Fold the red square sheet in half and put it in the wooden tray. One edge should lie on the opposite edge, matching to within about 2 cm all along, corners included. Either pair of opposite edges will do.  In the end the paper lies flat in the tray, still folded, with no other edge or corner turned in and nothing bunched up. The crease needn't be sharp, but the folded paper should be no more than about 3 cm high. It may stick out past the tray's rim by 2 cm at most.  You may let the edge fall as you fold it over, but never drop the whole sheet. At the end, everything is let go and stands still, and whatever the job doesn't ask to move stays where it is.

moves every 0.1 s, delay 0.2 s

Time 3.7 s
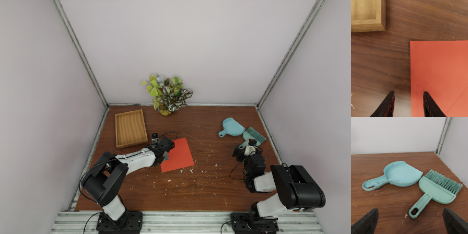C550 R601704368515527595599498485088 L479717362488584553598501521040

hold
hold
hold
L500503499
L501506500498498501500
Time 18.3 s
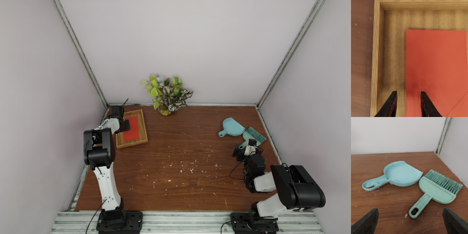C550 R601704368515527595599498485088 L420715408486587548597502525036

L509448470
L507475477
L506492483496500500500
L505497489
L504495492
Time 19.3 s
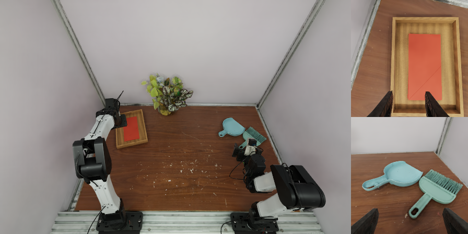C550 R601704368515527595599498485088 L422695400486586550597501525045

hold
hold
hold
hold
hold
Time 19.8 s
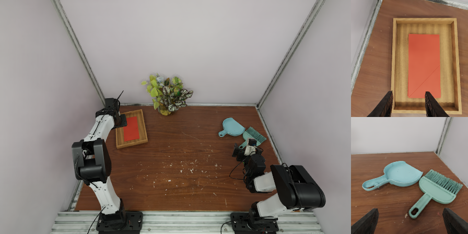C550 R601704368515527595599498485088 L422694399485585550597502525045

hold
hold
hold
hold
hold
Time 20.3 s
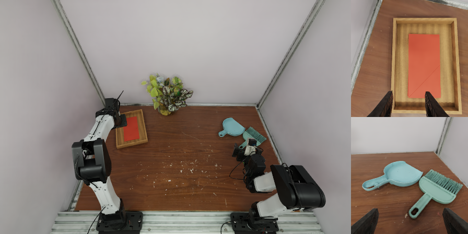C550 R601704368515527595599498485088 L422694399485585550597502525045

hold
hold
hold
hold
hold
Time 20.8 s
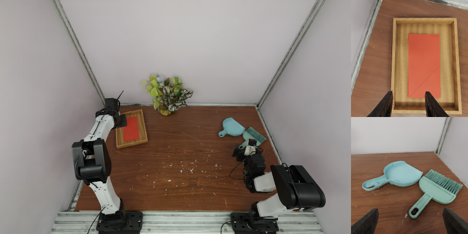C550 R601704368515527595599498485088 L422694399485585550597502525045

done
